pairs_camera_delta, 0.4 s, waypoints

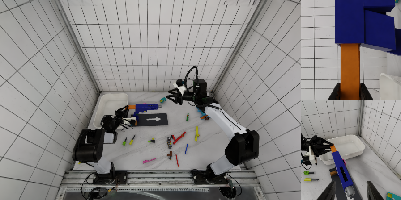R 118 -35 763, -89 -11 44, 38 -70 60, 42. L -166 60 872, 47 -69 56, -1 63 78, 22. Camera 893, 0 -65 -76

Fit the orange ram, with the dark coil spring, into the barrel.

R: position x=+0 y=+0 z=+0 rotation rx=+0.0 ry=-0.3 rz=-0.3 grip=+1 | L: position x=+6 y=-2 z=+1 rotation rx=+0.0 ry=-0.1 rz=+0.0 grip=-22
